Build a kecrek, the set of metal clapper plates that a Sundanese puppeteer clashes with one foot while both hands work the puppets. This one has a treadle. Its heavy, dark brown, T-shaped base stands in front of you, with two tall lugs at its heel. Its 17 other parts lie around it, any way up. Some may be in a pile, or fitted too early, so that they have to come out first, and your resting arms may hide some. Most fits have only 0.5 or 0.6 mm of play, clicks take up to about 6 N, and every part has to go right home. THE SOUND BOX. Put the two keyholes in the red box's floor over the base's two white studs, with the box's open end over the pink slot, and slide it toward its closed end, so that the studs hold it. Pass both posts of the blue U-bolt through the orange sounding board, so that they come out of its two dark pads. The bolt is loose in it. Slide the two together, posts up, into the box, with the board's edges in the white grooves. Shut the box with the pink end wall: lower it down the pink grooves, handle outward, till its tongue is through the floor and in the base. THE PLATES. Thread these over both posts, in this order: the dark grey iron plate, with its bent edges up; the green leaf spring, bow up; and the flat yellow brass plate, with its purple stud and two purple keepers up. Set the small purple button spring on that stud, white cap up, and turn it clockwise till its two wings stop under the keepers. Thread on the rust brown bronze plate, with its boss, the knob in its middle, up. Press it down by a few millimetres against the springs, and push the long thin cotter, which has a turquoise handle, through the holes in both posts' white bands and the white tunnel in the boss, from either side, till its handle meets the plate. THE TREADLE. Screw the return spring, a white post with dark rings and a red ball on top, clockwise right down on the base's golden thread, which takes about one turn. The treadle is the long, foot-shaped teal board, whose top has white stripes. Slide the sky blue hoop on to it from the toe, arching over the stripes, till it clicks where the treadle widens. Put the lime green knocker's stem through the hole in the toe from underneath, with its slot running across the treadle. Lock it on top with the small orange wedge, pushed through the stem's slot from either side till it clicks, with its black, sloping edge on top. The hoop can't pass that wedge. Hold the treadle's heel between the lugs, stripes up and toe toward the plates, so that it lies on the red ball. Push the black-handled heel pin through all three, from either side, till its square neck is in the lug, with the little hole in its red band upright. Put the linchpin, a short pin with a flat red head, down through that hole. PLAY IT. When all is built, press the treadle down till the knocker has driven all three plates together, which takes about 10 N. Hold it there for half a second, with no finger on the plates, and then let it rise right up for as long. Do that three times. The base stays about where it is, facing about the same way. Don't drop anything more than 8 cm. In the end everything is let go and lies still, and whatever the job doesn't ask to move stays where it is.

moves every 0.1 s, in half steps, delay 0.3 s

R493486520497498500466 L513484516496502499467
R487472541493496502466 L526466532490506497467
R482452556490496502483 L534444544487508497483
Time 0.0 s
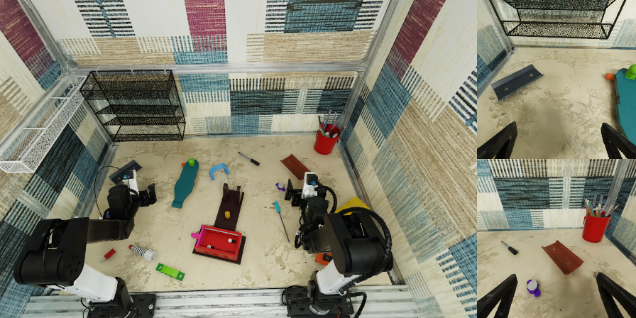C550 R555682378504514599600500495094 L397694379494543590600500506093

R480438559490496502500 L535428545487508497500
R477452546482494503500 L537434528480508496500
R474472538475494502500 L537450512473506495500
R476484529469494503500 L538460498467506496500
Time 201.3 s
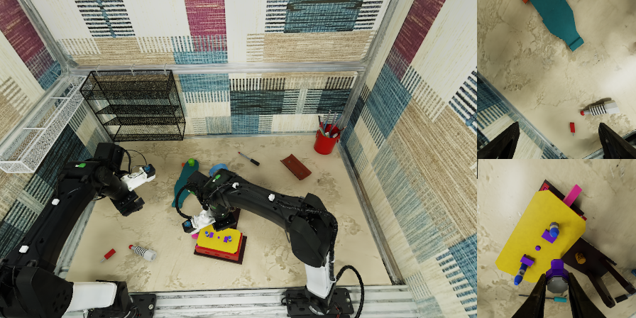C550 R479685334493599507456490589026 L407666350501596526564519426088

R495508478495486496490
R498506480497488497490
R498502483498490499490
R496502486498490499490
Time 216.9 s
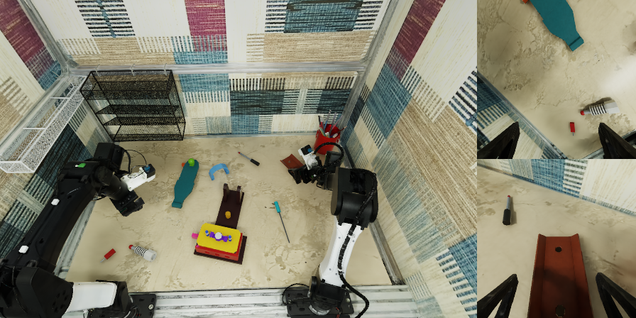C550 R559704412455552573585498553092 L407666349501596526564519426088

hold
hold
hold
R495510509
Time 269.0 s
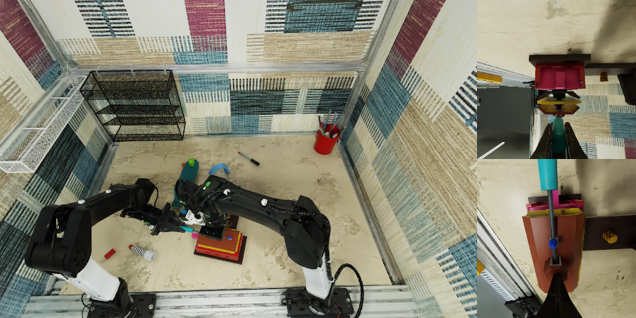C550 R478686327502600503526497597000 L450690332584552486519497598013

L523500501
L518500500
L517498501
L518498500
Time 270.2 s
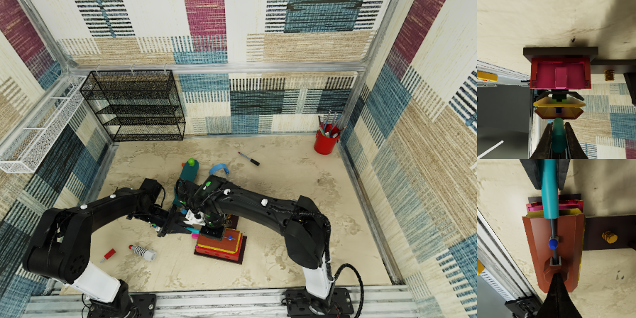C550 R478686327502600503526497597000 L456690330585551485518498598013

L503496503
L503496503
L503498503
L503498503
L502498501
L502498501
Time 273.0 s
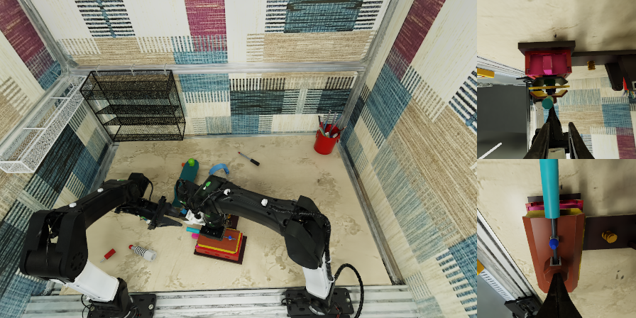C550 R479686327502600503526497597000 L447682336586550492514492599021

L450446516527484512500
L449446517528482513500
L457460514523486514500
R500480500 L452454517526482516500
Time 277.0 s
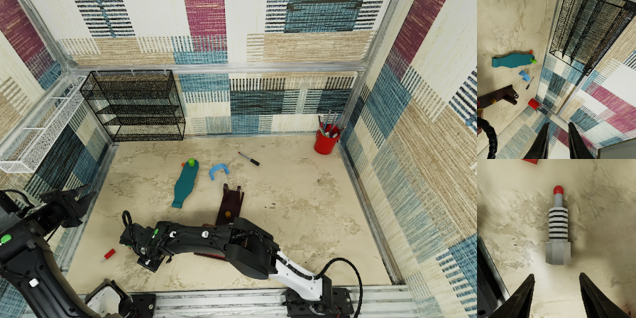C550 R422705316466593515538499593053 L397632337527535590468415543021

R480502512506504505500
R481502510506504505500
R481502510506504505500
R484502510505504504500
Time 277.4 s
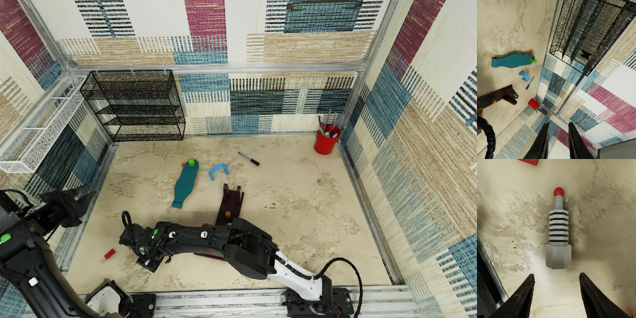C550 R421706316465592515538499593053 L397632337527535590468415543021

R489498507
R493496505
R497496503
hold
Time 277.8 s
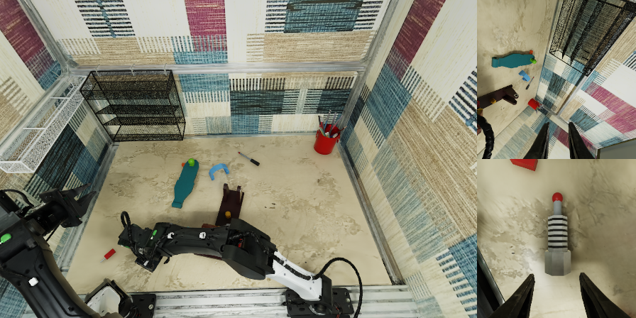C550 R419706317464592517539498592053 L397632337527535590468415543021

hold
hold
hold
R496514502
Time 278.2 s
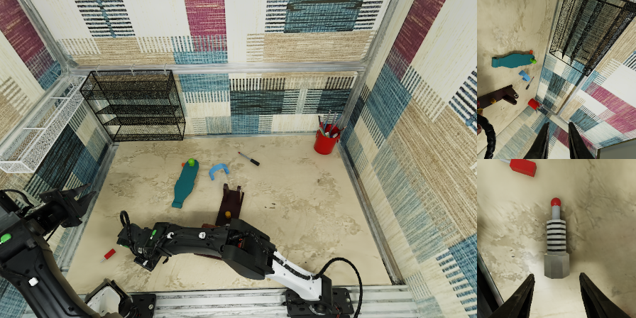C550 R419706317463591518540497592053 L397632337527535590468416543021

R492524506
R488530508
R491526508
R491518508
R489512509
R488510511
R491512511
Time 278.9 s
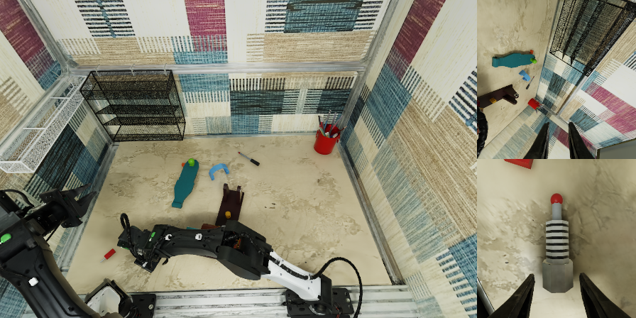C550 R418711317465592518540497592053 L397632337527535590468416543021

R494516510
R495512509
R497506510
R497500510
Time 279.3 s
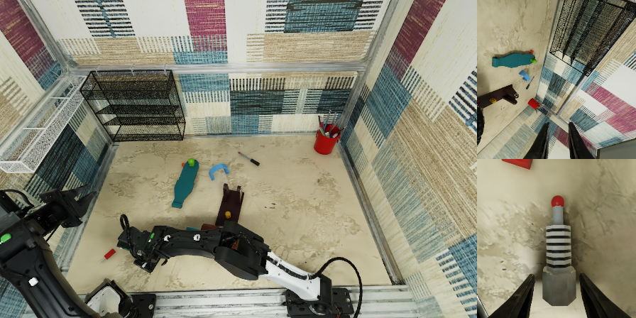C550 R416713318464592518540497592053 L397632337527535590468416543021

R498496509
R499498510
R501500508500500500460
R501500506500500500460
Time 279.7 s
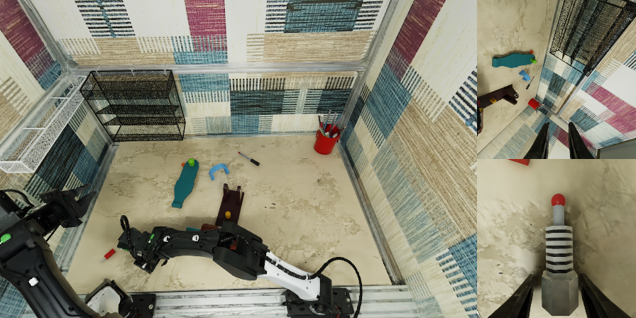C550 R416714318464592518540497592053 L397632337527535590468416543021

R500500503500500500465
R500500503500498500467
R500500503500498500467
R502500501500498500467
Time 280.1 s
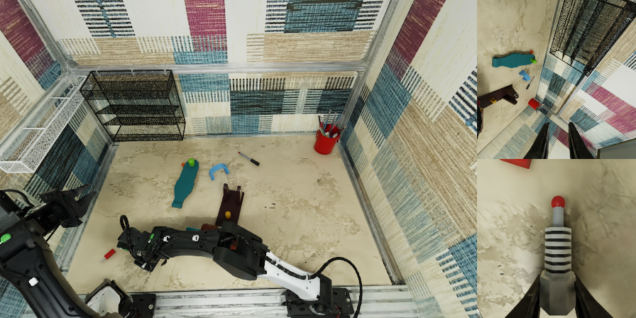C550 R415714318464591518540497592034 L397632337527535590468416543021

hold
hold
hold
hold
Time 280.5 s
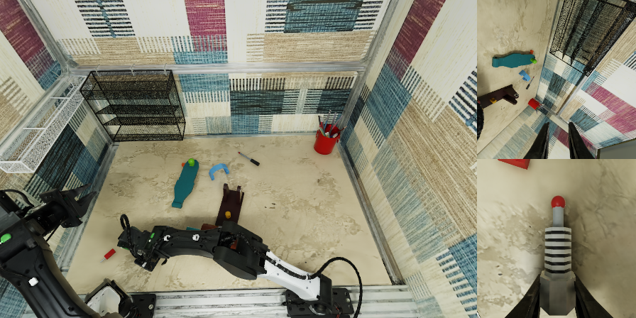C550 R415714319464591518540497592034 L397632337527535590468416543021

R501470496 L508486499505506512500
R501440496 L517470498509512523500
R503434497 L520466498509514526500
R506414499500498503490 L519464495511514527500
R516404500500496503490 L517470496510512529500
R521384499502494504490 L518472494510512529500
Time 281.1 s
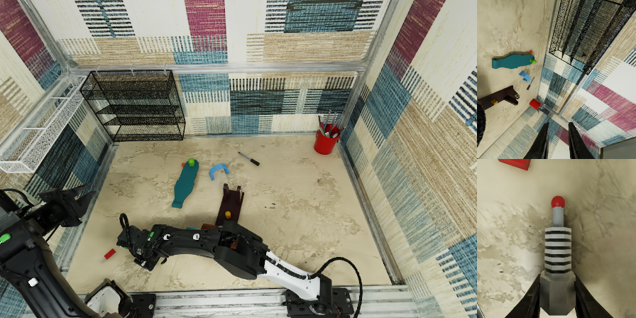C550 R415712319464591518539497592034 L398630337528535590473413542021

R513384500504494508490 L514478496506510524500
R513366500507490516490 L511478496508508525522
R517362501509486518490 L514478496507510526522
R524360502512482517490 L517472496508510530511
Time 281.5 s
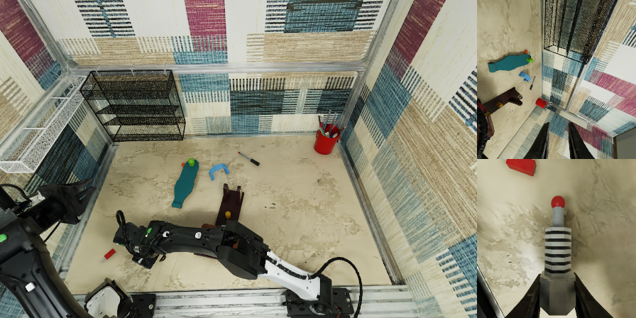C550 R417706318466592517537496593034 L401625337530533590488408538021

R523390501510484513490 L511478496508508525500
R530400499511480515490 L511478496508510528500
R537406497514474514490 L514478496508512530500
R534414497513474516490 L514476496510512529500
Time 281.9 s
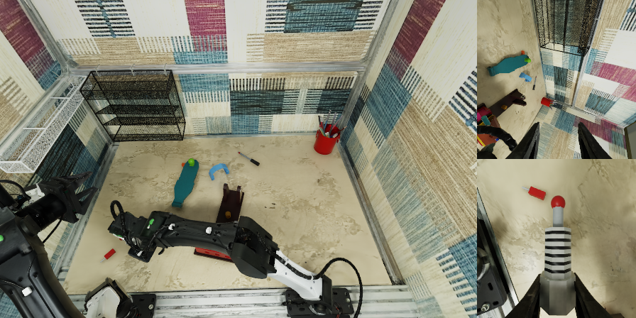C550 R417692319459589518532496595034 L403621336533532589499406534042

R535396505517472527490 L517478498512516533500
R538388511517468535490 L518480500513520537500
R530406507514474530490 L514484502508516530500
R531418513510476535490 L513486503510518532500
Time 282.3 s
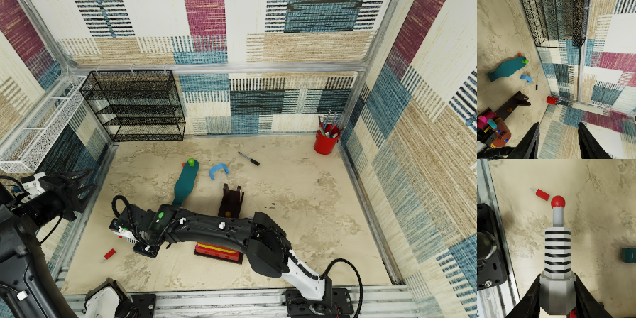C550 R422681319453587518521492597034 L406617335535531588514405528042

R536436517506478536490 L516488506512522533500
R557468519496480533490 L521490509513528537500
R560474524491484536490 L523490514516532540500
R533462517493488533490 L515494510513522531500
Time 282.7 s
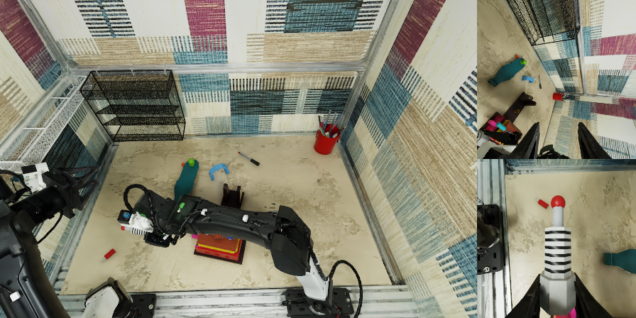C550 R429673323442580516511489599034 L409614336541532586530407520042

R529470509489490535490 L512498510513520529500
R527478505485492537490 L514500512511522527500
R537488499482494531490 L515498513509520526500
R546482517483496536490 L517498514512522526500
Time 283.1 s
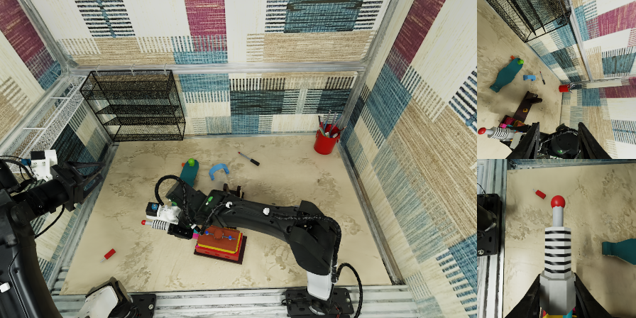C550 R440676329436576510509495599034 L413613338550533580545411509042

R546472526487496541490 L517504517512524526500
R546468520488494542490 L514506517511524525500
R537448534500492547490 L522506518512526526500
R527430543513490550490 L526508519515530526500
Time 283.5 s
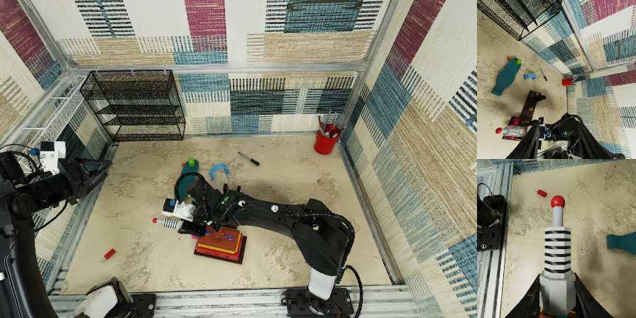C550 R447681331430571503509505599034 L415613340555535576553415500042

R518426538518488547490 L523508516512526523500
R508414540528488544490 L522512521515528523500
R503408544535488539490 L526514522515530523500
R501414537534490534490 L526512516513528522500
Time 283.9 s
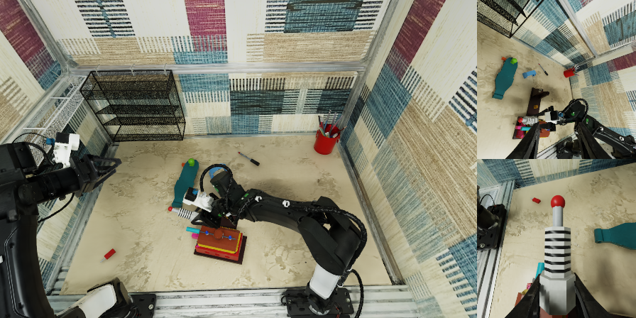C550 R457682341419558502511511599034 L419616343564538567560421487042

R501414540538490529490 L527514517515528520500
R502408548543492530490 L529514519516530521500
R501414545539492528490 L527514515513528519500
R497428529529492522490 L531520518515532520500
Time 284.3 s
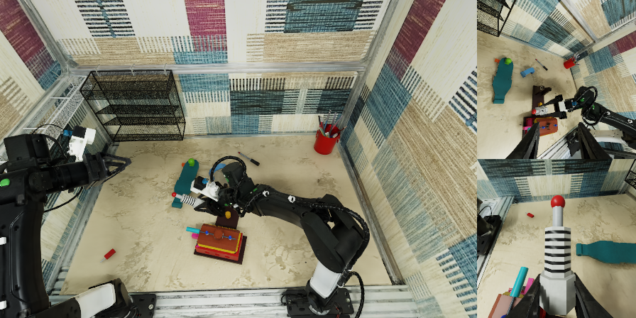C550 R458676349412547507509502600034 L423618347570540559563426475042

R492450506520492514490 L534526518516536521500
R491466495511492509490 L543534517518542523500
R491474492506494508490 L541538519518544525500
R492474494506494508490 L540542515518544525500
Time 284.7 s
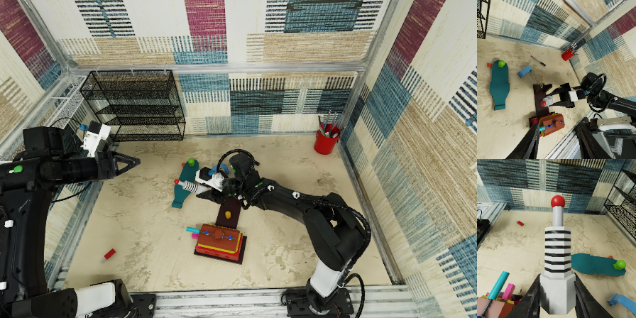C550 R460667357408536513509486599034 L428622350576543549563434460042

R492474494505494507490 L538544511518544525500
R492478494505496507490 L529550506517546527500
R495482496503498505490 L524556502514546527500
R497488495 L515564497511546527500
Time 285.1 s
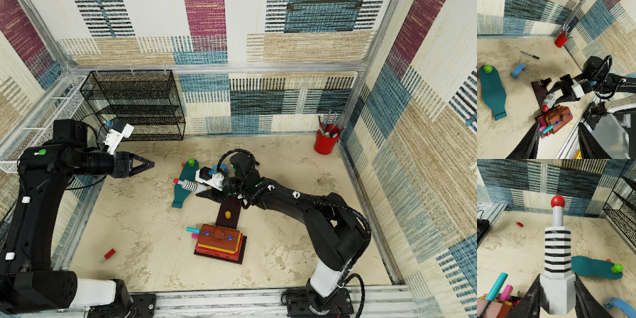C550 R459666357407534513508484598034 L435628354581548533558443442042

R498492496 L510568488505546528500
R500496497 L504552485503534521500
R501496498 L510540485502524517500
R501496498 L518532484501516511500
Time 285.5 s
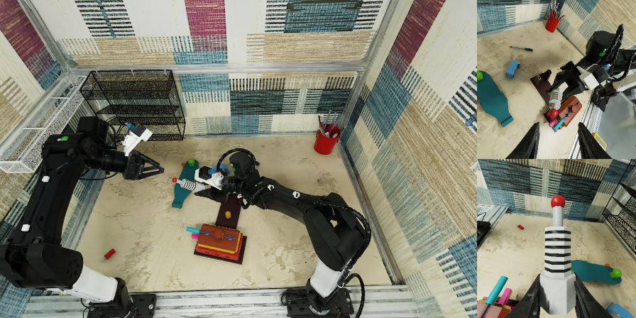C550 R458664357406532512507482598034 L438636356582555517548452427042

R503496500 L522532487498512509500
L520534491496508507500
L515530494498504506500
L514526496498504506500
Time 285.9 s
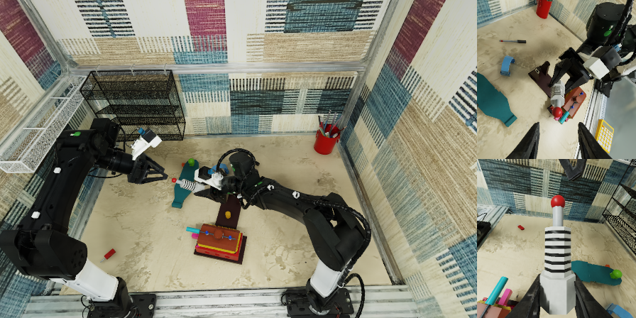C550 R458664357406532512506482598034 L440642355580560508541456420042

L511522496498502506500
L512518495498502506500
L512522495496502505500
R500504500 L509518495495500503500
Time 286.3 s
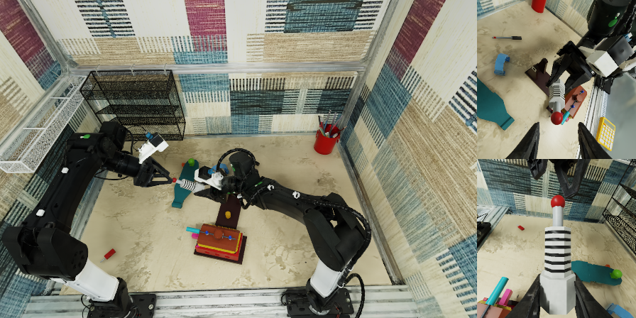C550 R458663357406531512507482598034 L443646354579561505539457419042

R500504500 L507512495495498503500
R500504500 L502510494495498503500
R500504500 L504508493495498503500
R500504500 L502510491493498505500
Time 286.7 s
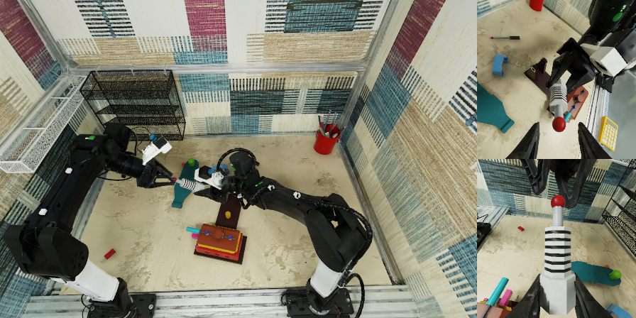C550 R458663357406531512507482598034 L444647355579562504538458418042

R500504500 L502508491493498505500
R500504500 L501506493495498503500
R500504500 L499504494
R500504500 L499502494
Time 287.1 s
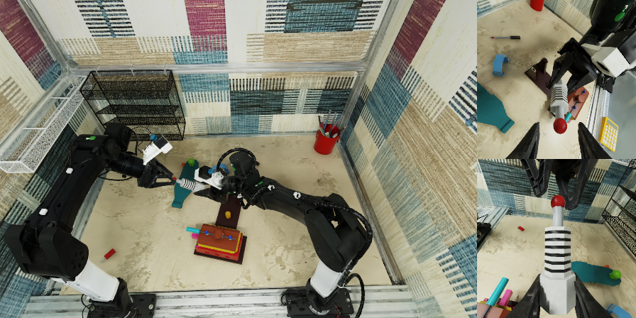C550 R458663357406531512507482598034 L445648355578562504538457418042

R500504500 L501498496
R500504500 L500496497
R500504500 L500496497
R500504500 L500496497
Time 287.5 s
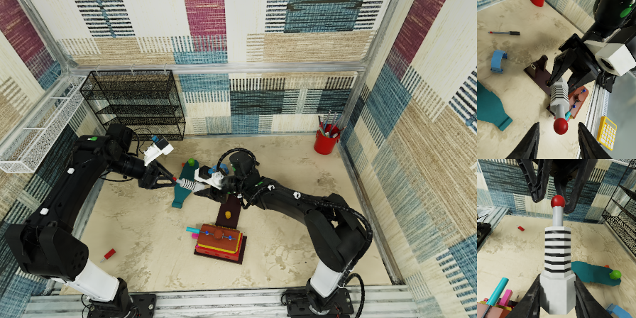C550 R458663357406531512507482598034 L445649354577563503539456419042

R502504501
R501504498
R501504498
R501504498
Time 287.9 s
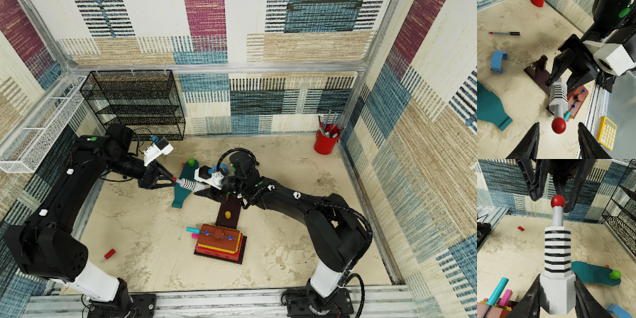C550 R458663357406531512507482598034 L445649354577563504539456419042

L507502504
R501504498 L513502506500500503500
R501504498 L520510507
L522516511
L518518513
L513514513
L513510513
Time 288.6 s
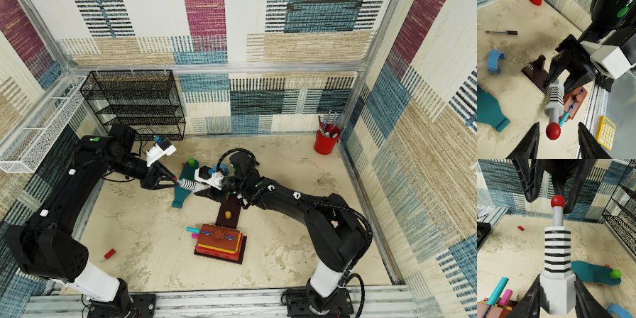C550 R458663357406531512507482598034 L447649353577564502539456419042

L513508513506498499500
L514508512
L514510512
L509506511
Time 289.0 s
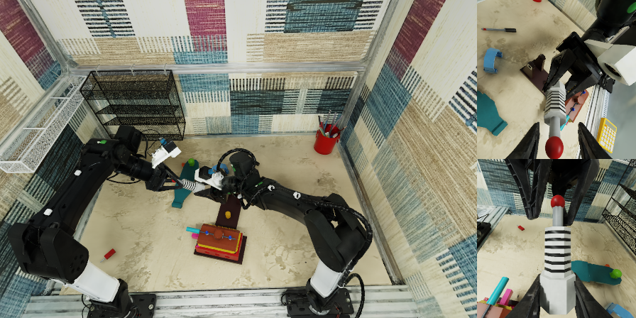C550 R458663357406532512507483598034 L449652354577564502539455420042

L507502511
L504498511506498499500
L502498510
L502498507
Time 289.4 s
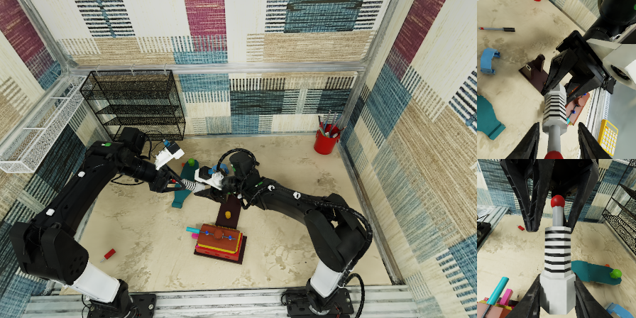C550 R458663357406532512507483598034 L451654354577564502539455420042

L501498506504500501460
L501500506504500501460
L503498503503500500476
L503498503503500500476
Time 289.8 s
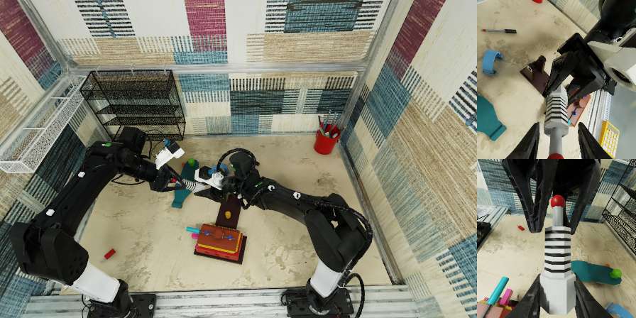C550 R458663357406531512507483598034 L451654355576564503540456420034

L503498503503500500476
hold
hold
hold
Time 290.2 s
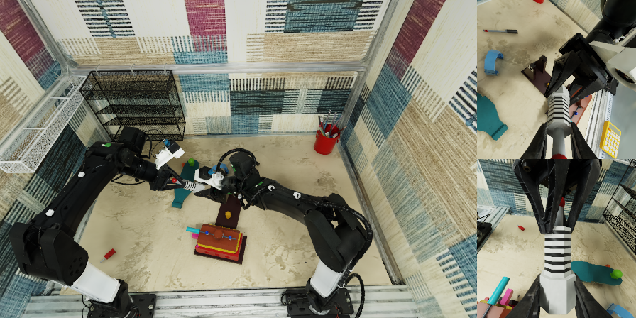C550 R458663357406531512507483598034 L451654355576565504541457419025

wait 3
R499500502500500500514
R499500502500500500510
R499500502500500500508
L494500498
L493502496
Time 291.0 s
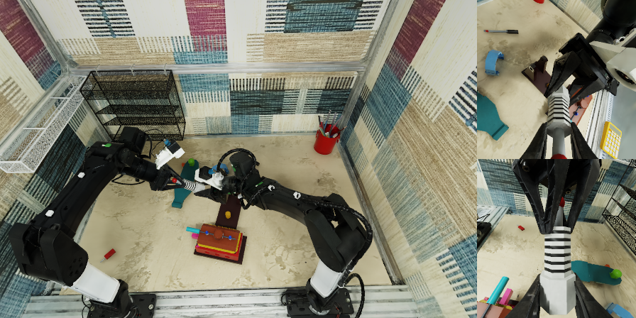C550 R459663357406532512507482598039 L452654355576565504541458419025

L494502495
R527490496 L495502493
R556480495 L495502493
R569476492 L495500496
R577464499504500501500
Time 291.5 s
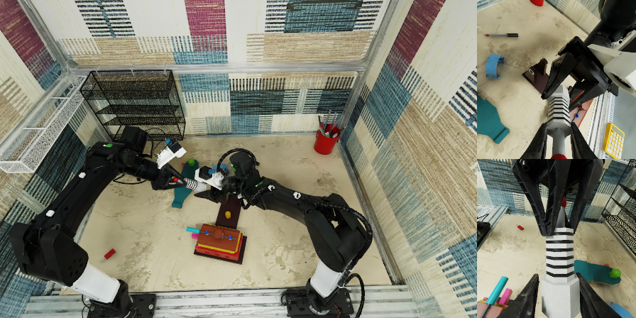C550 R459663357406532513507482598043 L452653355576564505540459418025

R571460499509500502500
R570460501509502502500
R562454510512506505500 L506498502493496502490
R551448517513508506500 L510498506486490504490
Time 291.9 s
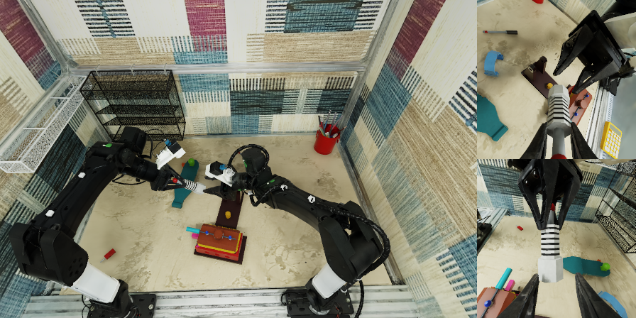C550 R468657358406530516510481598043 L452654355576565504541457419025

R546442523516508506500 L516498508479484506490
R531458518512506505500 L514500512482486506490
R535446521516508506500 L514508512478484508490
R540434523520510507500 L513514513475480511490
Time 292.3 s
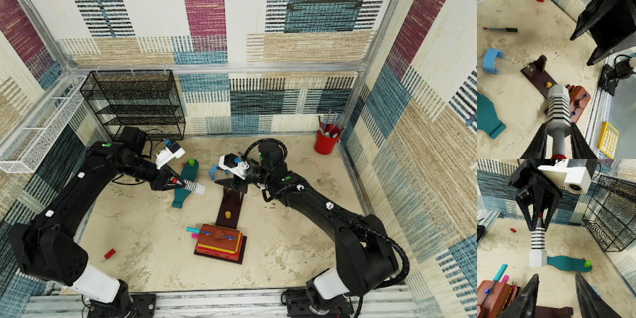C550 R478648361406525523517475595043 L452653354576565504543455422025

R550418531525514508500 L517512514471476513490
R539428525520510507500 L513510513478482510490
R542432522520512507500 L513512513478480510490
R549438523519514505500 L513514513477478512490
